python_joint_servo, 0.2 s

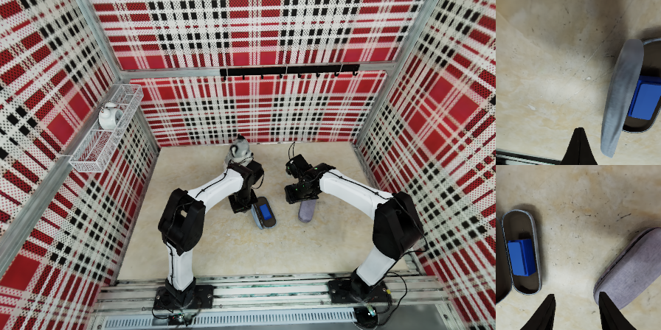R joints 31 98 75 -50 0 16, 326 -115 116, 25 15 -96, 25 -97 -8, 40. L joints -37 109 86 -66 1 -55, 290 88 94, 0 -1 -100, 31 -95 1, 0. Camera -135 68 881, 65 0 -76, -3 -100 -2
right.servo_j([0.537, 1.705, 1.304, -0.876, 0.005, 0.280])
right.gripper.move(0.040)
left.servo_j([-0.638, 1.905, 1.506, -1.156, 0.011, -0.958])
left.gripper.move(0.000)

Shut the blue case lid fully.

right.servo_j([0.441, 1.509, 1.131, -0.688, 0.025, 0.194])
right.gripper.move(0.039)
left.servo_j([-0.640, 1.930, 1.463, -1.072, 0.011, -0.969])
